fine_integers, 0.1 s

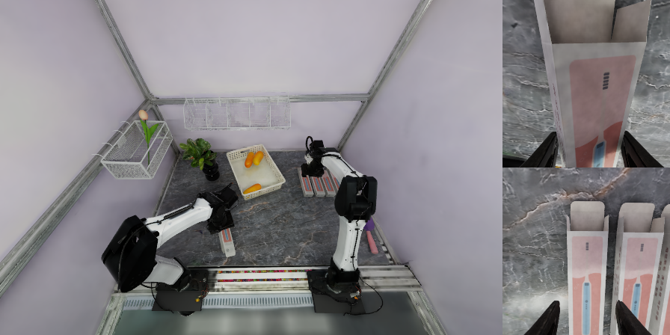R 489 -294 77, 26 -1 -97, 2 -100 1, 56. L 196 158 56, -1 -1 -100, 33 -94 1, 56. Camera -47 22 791, 64 1 -77, 1 -100 0
48860,-29386,7657,31070,267,4104,5595,19645,15807,5554,30844,5306,-202,5569

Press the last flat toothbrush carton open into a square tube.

48900,-29385,7646,31066,267,4132,5514,19644,15808,5553,30845,5306,-202,5423
